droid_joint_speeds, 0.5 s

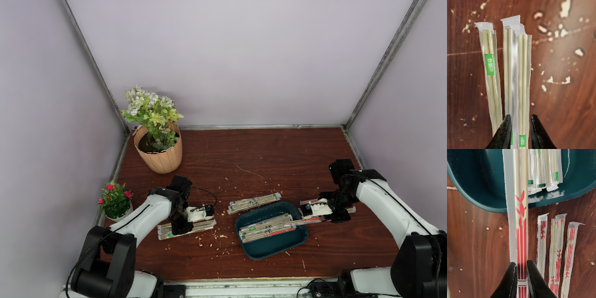R joints 2 79 57 -65 -8 -95, 223 -271 99, -3 14 -99, 99 13 -1, 9. L joints -17 81 45 -48 8 60, 219 209 47, 3 -17 -99, -98 -21 1, 19. Camera -102 75 896, 62 0 -78, -2 -100 -1

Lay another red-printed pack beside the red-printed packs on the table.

[-0.52, 0.25, 0.15, 0.01, 0.03, -0.50, 1.00, 0.00, 0.00, 0.00, 0.00, 0.00, 0.00, 0.80]
